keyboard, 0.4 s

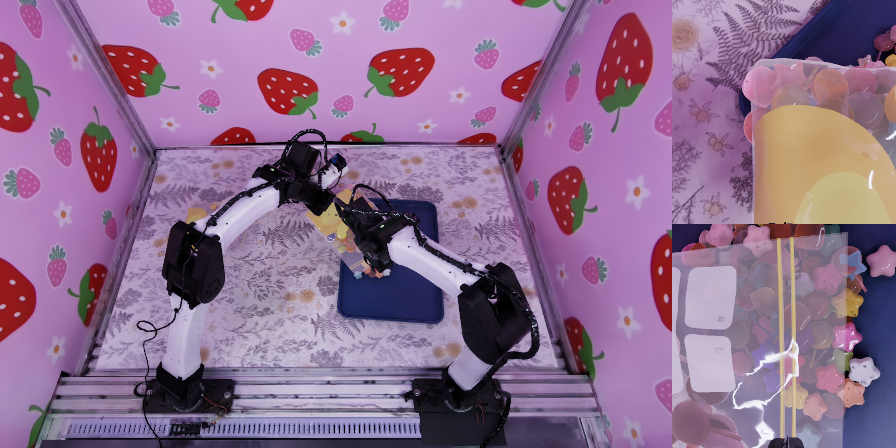R 88 869 488, 6 90 43, 60 31 -74, 2. L -27 843 624, 50 79 36, 62 -4 -78, 3. Camera 979, -1 84 55, 100 1 0

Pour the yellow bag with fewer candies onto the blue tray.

R> d10 f2 w6 k2 e2 l1 x2 L> d16 r10 w8 i9 e2 j7 x3
